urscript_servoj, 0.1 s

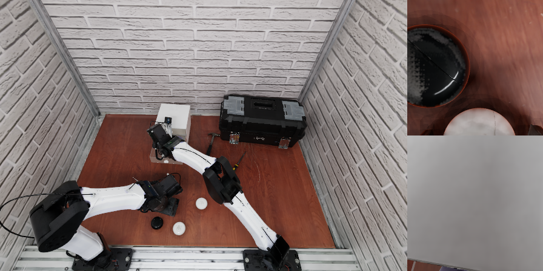R joints 47 150 133 -25 23 40, 506 140 84, 74 23 -63, 6 -96 -27, 50. L joints -50 90 43 -31 -9 -33, 199 102 17, 24 -7 -97, -27 -96 0, 69. Camera -116 -48 884, 63 -1 -78, 1 -100 1
servoj([0.8165, 2.6192, 2.3172, -0.4346, 0.3992, 0.6961]) # right
rq_move(111) # right
servoj([-0.8698, 1.5665, 0.7504, -0.5381, -0.1532, -0.5796]) # left
rq_move(54) # left

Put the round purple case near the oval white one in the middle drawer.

servoj([0.8146, 2.6234, 2.3235, -0.4369, 0.3960, 0.6917]) # right
rq_move(142) # right
rq_move(53) # left
